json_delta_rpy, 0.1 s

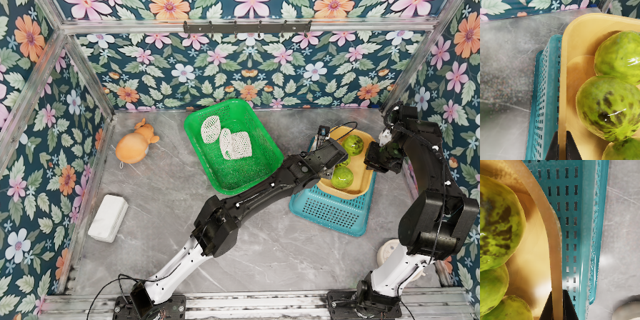R 376 -369 159, 18 9 -98, -40 -90 -16, 4. L 404 -213 163, 64 -38 -67, -38 -91 16, 6. Camera -87 50 965, 53 -1 -85, -2 -100 0

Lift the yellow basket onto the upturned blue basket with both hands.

{"right": {"rotation": {"roll": 0.0, "pitch": 0.2, "yaw": -0.2}, "grip": 0.38}, "left": {"position": {"x": 0.0, "y": -0.2, "z": 1.0}, "rotation": {"roll": 0.0, "pitch": -0.2, "yaw": -0.3}, "grip": 0.39}}
